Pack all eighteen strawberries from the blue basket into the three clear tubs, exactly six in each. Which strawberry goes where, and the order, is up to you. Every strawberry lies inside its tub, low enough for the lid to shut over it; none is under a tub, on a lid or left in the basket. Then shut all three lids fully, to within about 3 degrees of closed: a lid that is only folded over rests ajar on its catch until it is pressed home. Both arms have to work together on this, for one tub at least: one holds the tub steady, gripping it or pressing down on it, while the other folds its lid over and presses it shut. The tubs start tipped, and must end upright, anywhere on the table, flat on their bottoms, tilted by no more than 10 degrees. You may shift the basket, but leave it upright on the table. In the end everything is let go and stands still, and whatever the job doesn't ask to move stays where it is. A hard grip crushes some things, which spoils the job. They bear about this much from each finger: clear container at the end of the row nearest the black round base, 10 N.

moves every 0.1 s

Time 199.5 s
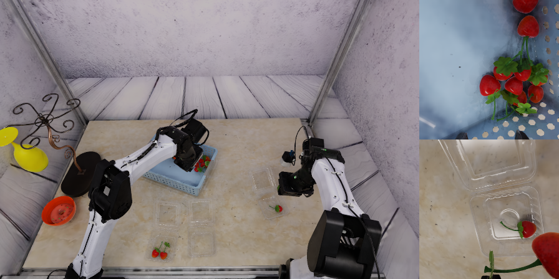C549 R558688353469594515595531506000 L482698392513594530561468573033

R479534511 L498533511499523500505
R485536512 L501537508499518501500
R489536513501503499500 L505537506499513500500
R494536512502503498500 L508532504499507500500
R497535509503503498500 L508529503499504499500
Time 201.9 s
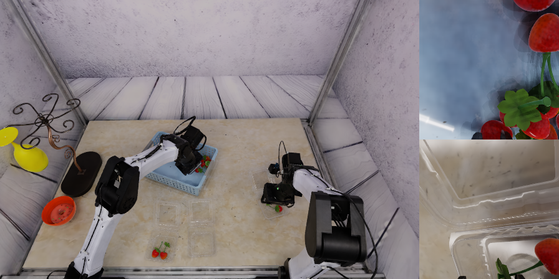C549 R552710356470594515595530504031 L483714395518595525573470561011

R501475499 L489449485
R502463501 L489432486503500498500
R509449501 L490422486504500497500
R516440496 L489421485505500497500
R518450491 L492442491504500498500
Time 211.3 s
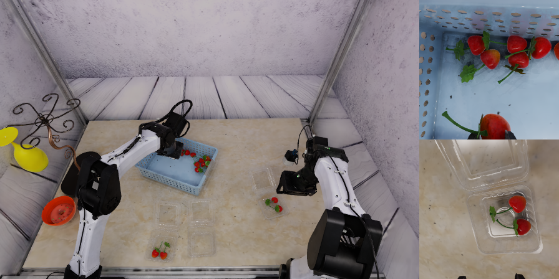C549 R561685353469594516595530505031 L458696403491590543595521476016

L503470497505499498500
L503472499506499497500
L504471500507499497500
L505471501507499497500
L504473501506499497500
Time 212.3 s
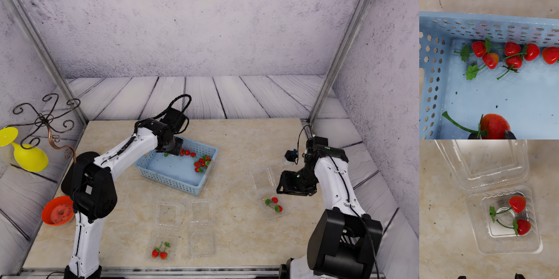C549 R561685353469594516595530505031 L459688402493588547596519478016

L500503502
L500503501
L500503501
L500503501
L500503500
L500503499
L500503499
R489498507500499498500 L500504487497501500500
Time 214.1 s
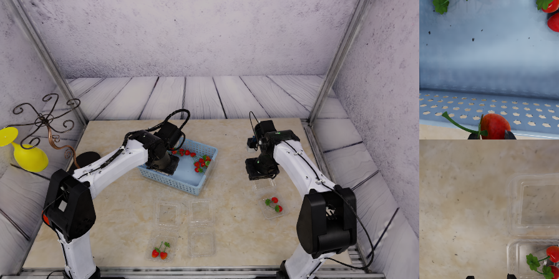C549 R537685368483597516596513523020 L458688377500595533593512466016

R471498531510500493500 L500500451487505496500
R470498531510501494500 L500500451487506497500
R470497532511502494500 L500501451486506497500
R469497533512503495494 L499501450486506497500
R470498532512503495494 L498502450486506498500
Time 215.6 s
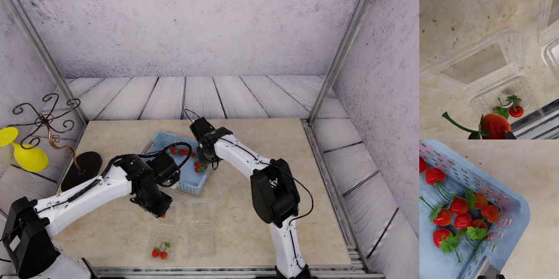C549 R499692396499589545598493517003 L458687332509600498583492445016

R478495525512507501500 L495500460487505500500
R485493519510505501505 L495500470489503501500
R487493517509504501500 L495501473490503501500
R487493515507503501500 L495501474491502501500
R486494515507503501500 L494501474492502501500
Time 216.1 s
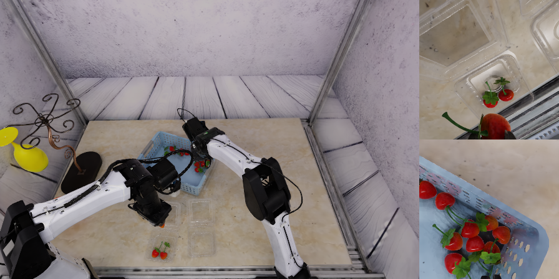C549 R495693401501586551599492512001 L458687325509599492581488442016

R486495513506502501500 L494499475492502501500
R488496511505502500500 L494499477493502501500
R488496511505502500500 L494500478493501501500
R488496511505502500500 L494500478492501501500
R490497508504501500500 L494500479492501501500
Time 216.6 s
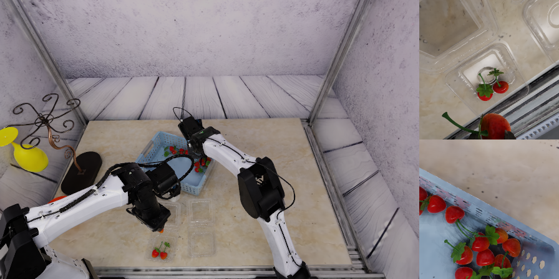C549 R491693404501584554599493510001 L458686322509599491579487440016

R493497506504501499500 L495500482493501501500
R495496504503501499500 L494501484493500501500
R496495504503501499500 L494500485494500501500
R496495504503501500500 L494500486494500502500
R496496503503501500500 L494500487494500502500
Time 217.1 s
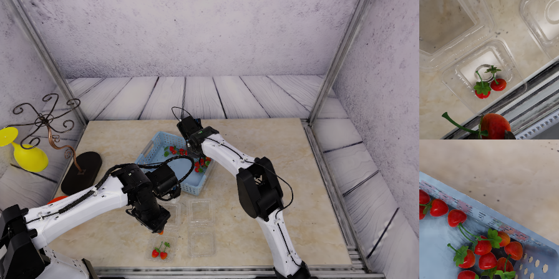C549 R490693405501584554599492510001 L458686320509599489579486440016

R497497502 L494500487494500502500
R497498503 L495500489495500501500
R498498503 L496500492496500501500
R499498503 L498500495
R500499502
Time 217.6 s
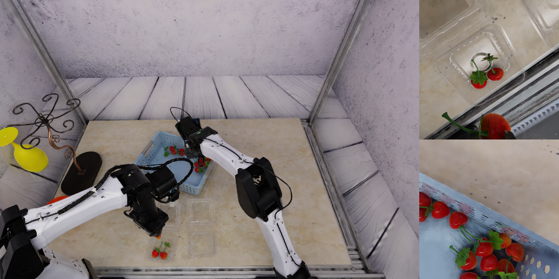C549 R490692405502583556599492509001 L457686317508598485579484441016

hold
hold
hold
hold
hold
R496505500498492499509 L505508493
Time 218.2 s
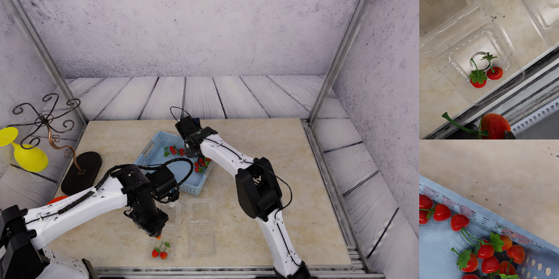C549 R489692405501583556599492509002 L457687317508598484579484441016

R491509501497484499509 L510517484501501500500
R486514501497477500511 L514524479
R482518500496473500506 L517526482
R483522500497471499513 L517528490503497496500
R483521501498470500510 L516531494503496496500
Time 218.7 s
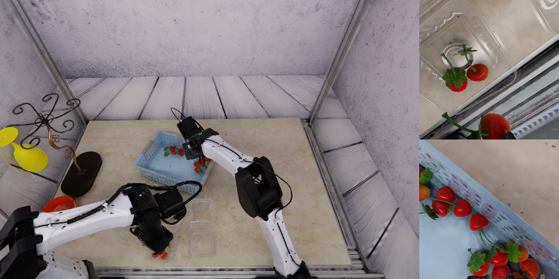C549 R484695406488583554594492533021 L459697307504598482577486438016

R483523501499469500509 L514531500503496496500
R484524501500468501500 L513531504503497495500
R485529503500474501500 L512529506502498496500
R486533504500481501500 L510528506502498497500
R487532505500487501500 L510518506502499497500
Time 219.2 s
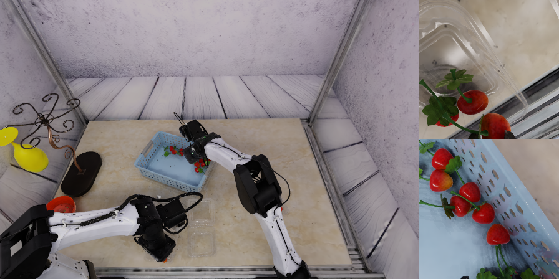C549 R480704409474583549582491557027 L460708306506598483579485440016

R490531503499491501500 L509510506502499497500
R494521501499494502500 L507505505
R496512499499496502500 L505503504
R498506498499497502500 L503503503501500500516
R499505498499497501500 L503503503500500500516
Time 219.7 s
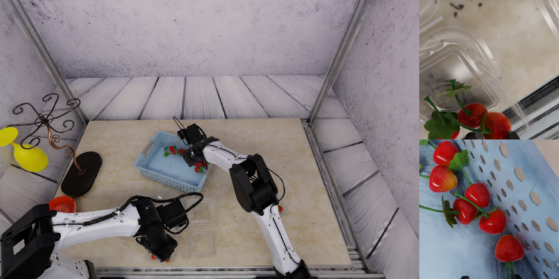C549 R478709410472583549579491560027 L462709307508598485579484440026

R500506497498497501500 L502503502500500500511
R500506496498497501500 L502502502
R500506497 L502500502
R501504498
hold
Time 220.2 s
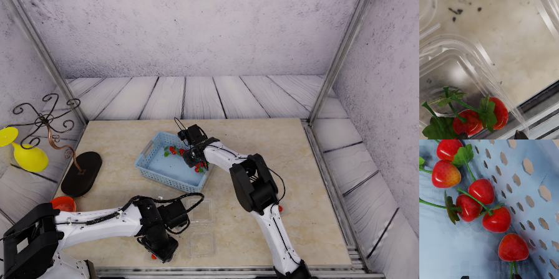C549 R478710409470583547578493562027 L462710307508598484579484440031

hold
R500501499500500500472 L500492500
R500500500500500500472 L500485500
R500500500500500500490 L500474501
L501464502
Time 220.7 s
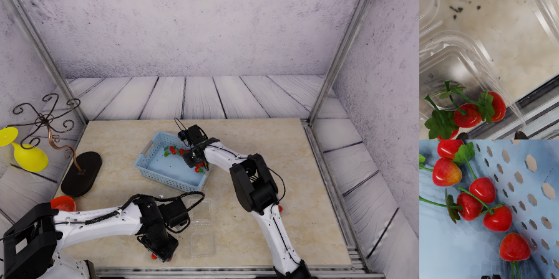C549 R478711409470583547578493562000 L462707307507598484579485440031

R501493499 L496456507
R501488497 L489453512
R502486496 L485459512
R504475492 L480462516
R506465489 L476463519499502502500
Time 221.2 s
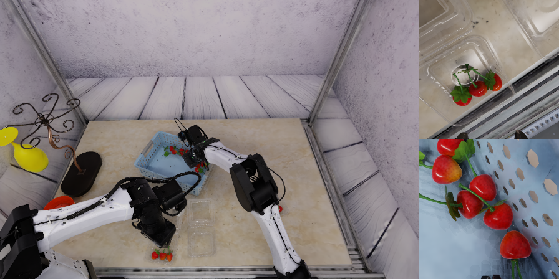C549 R479711408470584546578493563000 L461692314510598485580483442031

R508454485 L479472515
R508447485 L485482506500503502500
R508449486 L490492497499504502500
R507457487 L493494497500503502500
R507470487 L496494499
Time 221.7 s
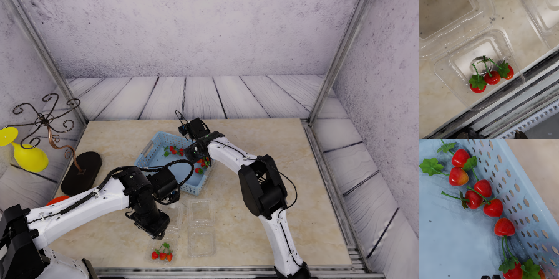C549 R481698405470583547578493562000 L457688317508598484580484442031

R506476487 L497494500
R506478488 L498494501
R505475490 L499495501
R504473491 L499496501
R504472491 L499498500
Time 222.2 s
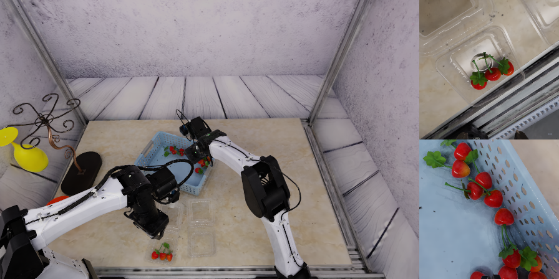C549 R482696403470584545578494562000 L457686317508598484579484441031

R504472491
R504473491
R503477493
R503480494
R502482495
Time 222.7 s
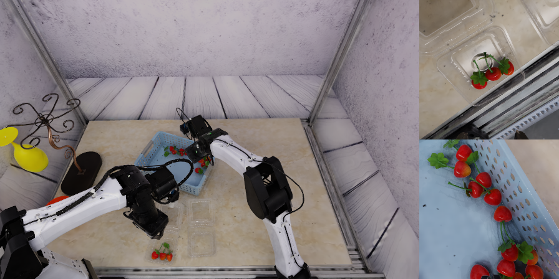C549 R483693402470584546578494562000 L457686317508598485579484441031

R502482495
R502482495
R501481495
R501483496
R501488498
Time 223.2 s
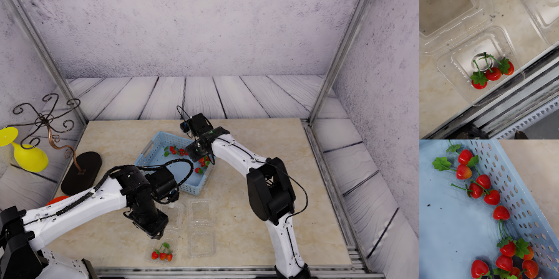C549 R484689401470583547578493562000 L457686317508598485579484441031

R501496500
R501502500
R500503500
R499503501
R499502501
R499502501
R499502501
R499502501
R499502501
R499502501
R499502501
R511502494500496496500
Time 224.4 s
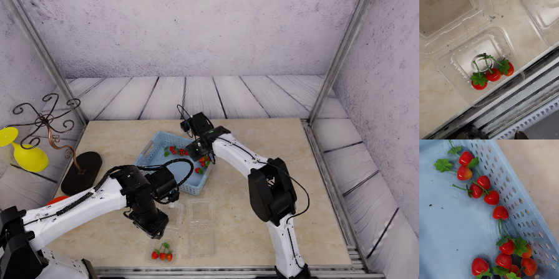C549 R484688400470583547578493563000 L457686317508598485579484441031

R523501487499492493500
R533501480499487489500
R540494477499484487500
R540487477500481487500
R539488475499479487500
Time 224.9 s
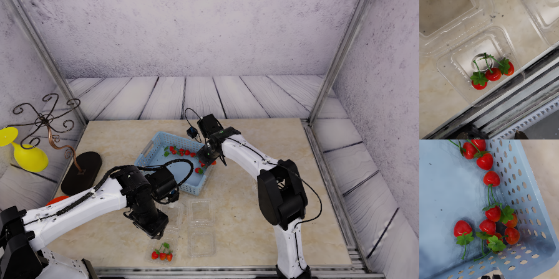C549 R496689395475588541566485573000 L457686317508598485579484441031

R538494472497478487500 L504498513500501499500
R538498470496478487500 L508497526501501498500
R538499469495478487500 L512496538503501495500
R538497469495478488500 L515495544505502493500
R538496469495477489500 L515494544506504492500
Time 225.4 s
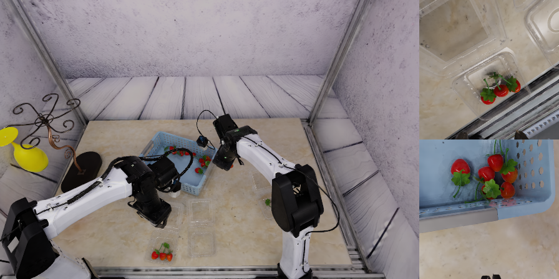C549 R510688387481593532545479587000 L459686327511599487579483441031

R538497468494478490500 L517494545507505492500
R538498467493478491500 L518496545507506492500
R537498467492478492500 L518496545508506491500
R537499466492478493500 L518497545508507491500
R536499465492479494500 L518496546508507491500
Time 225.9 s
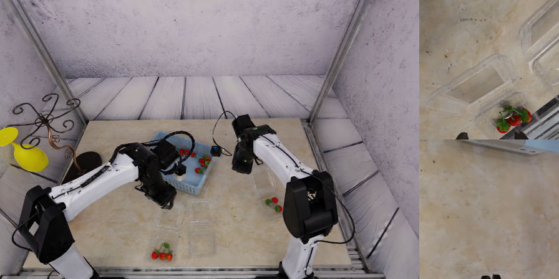C549 R526687379485596523522481596000 L463686342517598494575483437031

R536499464491479495500 L520497547509508491500
R535498464491479496500 L520497547509508492500
R534499464491480497500 L519498547509509492500
R534500463490481498500 L519498547509509492500
R533500462490481499500 L518500547510509492500
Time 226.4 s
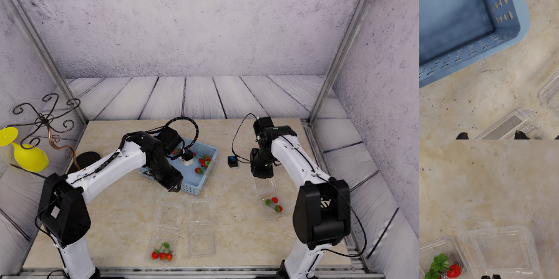C549 R541686371487598513502487599000 L468687359524597501569484430031

R533499462490482501500 L518501547510509493500
R532499461490483502500 L518503547510510493500
R531498461490483503500 L519505548511510493500
R528498462491486503500 L518508547511510493500
R526499462491489504500 L518509547511510493500
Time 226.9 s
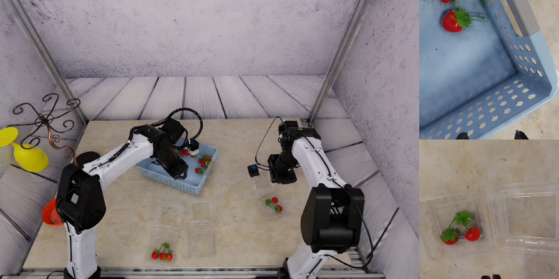C549 R556686363487599505487493599000 L473690374529595509562488422031

R514499469492492504500 L515505535509508494500
R504499476494494504500 L514505533509508494500
R496499481495495503500 L513505530508508494500
R493499483495496503500 L514506532509507494500
R494499483495497503500 L511506526507505495500
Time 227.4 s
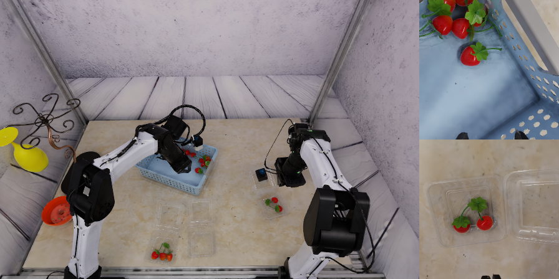C549 R560686360486599502483495598000 L476694383533593514555493417031

R494499484495498503500 L509506522505504496500
R495499486496499503500 L509504521504503496500
R496499491497499502500 L509504522503502496500
R498500495 L508505520502502496500
L508505518502502497500
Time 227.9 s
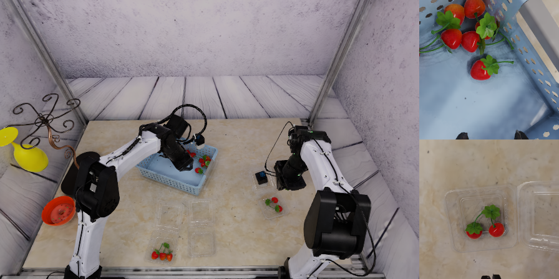C549 R558685356483599498481499598000 L477697388534593515554494416031

L507505516502502497500
L507505515502502497500
L506504514502501497500
L505502513502501497500
L505501512502501497500
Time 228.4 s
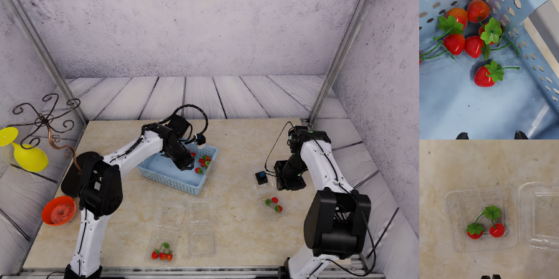C549 R558685356483598498481499598000 L478699389534593515553494416031

L505500511502501497500
L505500511502501497500
L504500510502501497500
L504500510502501497500
L503500508501501497500
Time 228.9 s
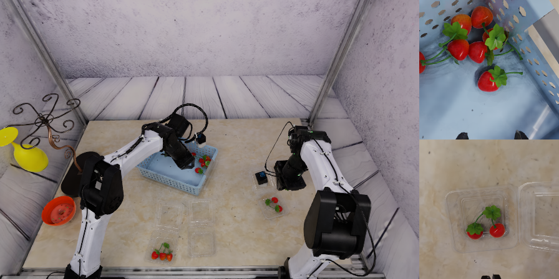C549 R558685356483598498481499598000 L479699391535592516553494415031

L503500505
L503499503
L502499500
hold
hold
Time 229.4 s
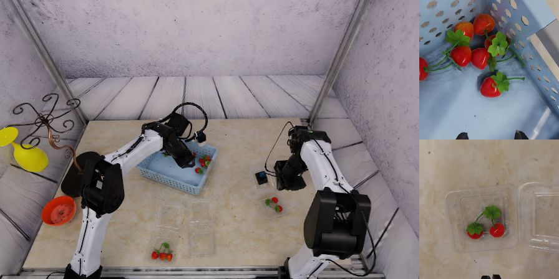C549 R558685356483598498481499598000 L479698392537592516552494415031

hold
R496513500 L503506501501507499507
R492525500 L507511503503514498507
R489534500500499500500 L510516505504520497506
R488534503 L510518506505523497500
R491535507504500500500 L510517506506525496500
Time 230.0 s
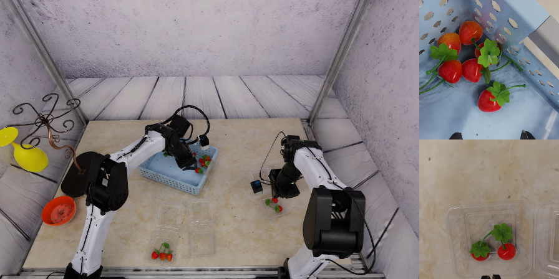C549 R555696353483598495479502598000 L482704394542590511536495407040

R493537509504501500500 L510516504507525495500
R496536510504501500500 L511519503505519496500
R497535511503501500500 L511523502503513497500
R498530510503501500500 L511524502502507498500
R498526510503501500500 L510523501501504498500
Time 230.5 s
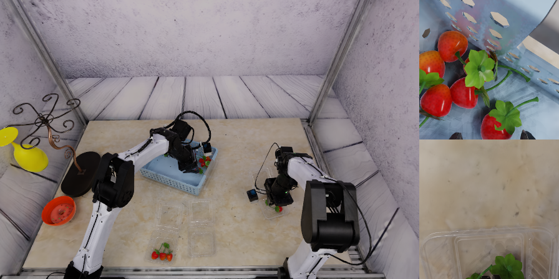C549 R554709353483598495479501598000 L484712396547588507518498402040

R499517508503501500500 L508514499
R499509507 L505509496
R499504506 L503508494
R499503504 L502509492
R499502502500501500532 L502509491
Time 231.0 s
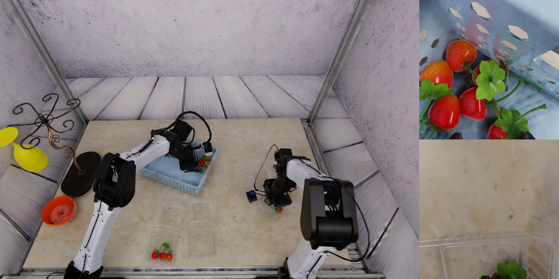C549 R554712355483599498479498598005 L486713397548587509518501402040

R499502501500501500532 L501509491497501501500
R499502500499501500521 L500508492
R499502500 L501505494
L501502497
hold
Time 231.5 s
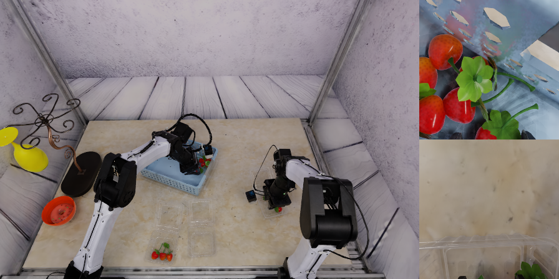C549 R554713355483599498480499598031 L486715395548588507517499401040

L500500500500500500470
L500500500500500500470
L500500500500500500484
L500500500500500500487
L500500500500500500487
L500500500500500500487
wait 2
R500492500 L498493500
R500485500 L496486499
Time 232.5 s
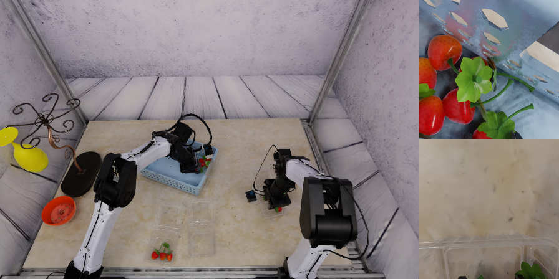C549 R554713355483599497480499598031 L486715395548588507517498401024

R500474500 L493476498
R500464501 L492464497
R503450500 L489446493
R506440498 L486427492503499498490
R506454494 L489431496505499498490
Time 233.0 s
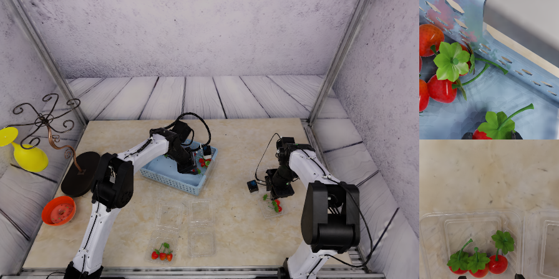C549 R554698358483599500480496598031 L483709391546589502516494401024

R508457491 L488427495506499497490
R512458488496499500500 L486430491504499498490
R511465491 L487447490
R507478492 L490459495503499499490
R503492488497499500500 L493470498503499498490
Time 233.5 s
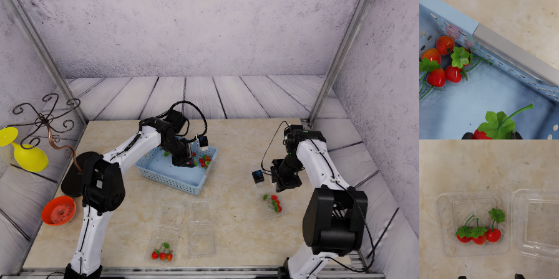C549 R556687358483599499480497598031 L481695389547588504516496401024

R502495490 L494476500503499499490
R503495493 L494477501503499498490
R503495495 L495477502503499498490
R503496496 L496478503504499498490
R502496498 L498481503504500498490
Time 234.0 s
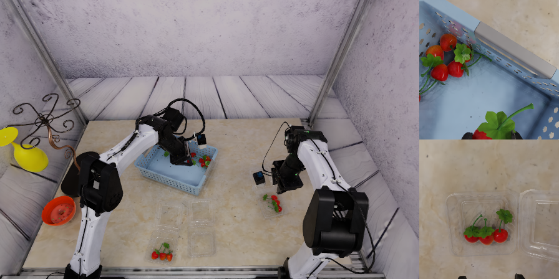C549 R557686356483598498480499598031 L479691389547588505517497401024

R501498499 L500489501
L501497501
L501503500
L501504500
L500504500
L501504500
L501504500
L500504500
L501504500
L500504500
L500504500
L496504488499500502490
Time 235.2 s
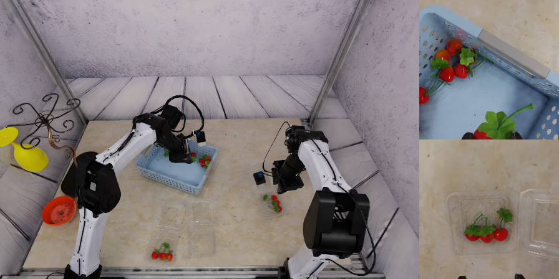C549 R557685356483599498480499598031 L479688389548587507516499401024

L491504476499500504490
L486502464500500506490
L485492463503500506490
L487486465506501506490
L487488467506501506490
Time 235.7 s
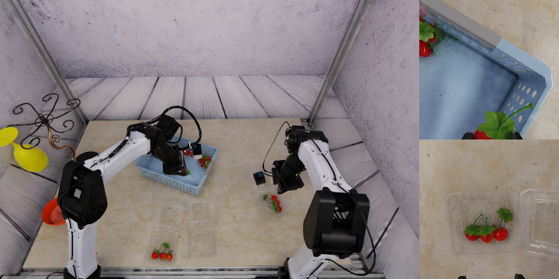C549 R557685356483599498480499598031 L474689374543590503514497401024

R490496505 L484495466505500508490
R480491511501500499500 L482499465504500509490
R470488517504501496500 L482499465504500509490
R464488521505501494500 L482498465504500509490
R464493521506504493500 L482498466504501509490
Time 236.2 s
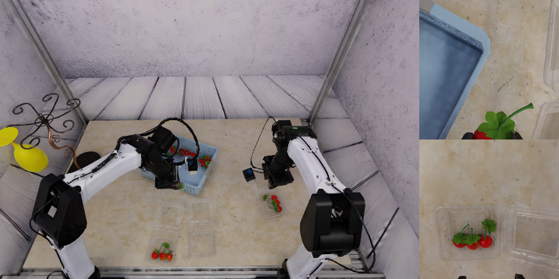C549 R548682360487599502477495597031 L469688359535593504510501401024

R466496524508506492500 L481499465503501509490
R467497526510508493500 L480500464503501510490
R466497528512509494500 L478501462503502510490
R466498530514511496500 L478501460502502510490
R465499532515511497500 L477502460502503511490
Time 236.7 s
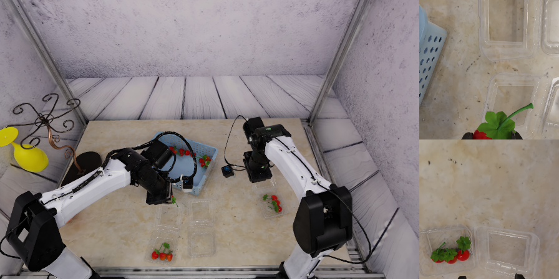C549 R534681366496599514481485597031 L464687345528596506503505400024

R464499533516512499500 L477502460502503511490
R463499534516513500500 L476503460502504511490
R462498534517514502500 L475504460503504511490
R460497535518515504500 L474504461503505511490
R460497535519515506500 L474504461503506511490
